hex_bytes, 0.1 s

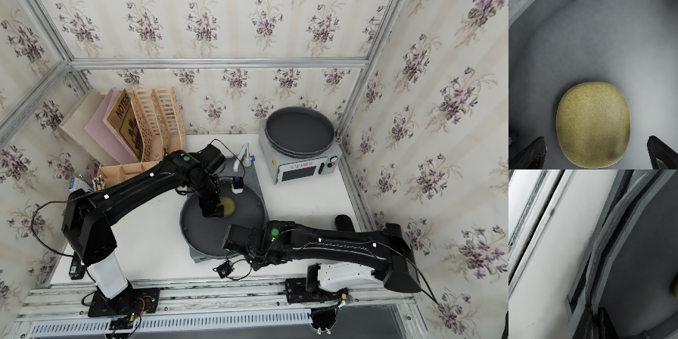R -4 716 256, -24 91 33, -54 -41 73, 5. L -105 697 404, 29 95 6, 22 -1 -97, 86. Camera 844, 2 78 62, 100 -2 0

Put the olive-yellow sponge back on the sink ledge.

800800800800800800FFF8018008287FF80A7FF00E
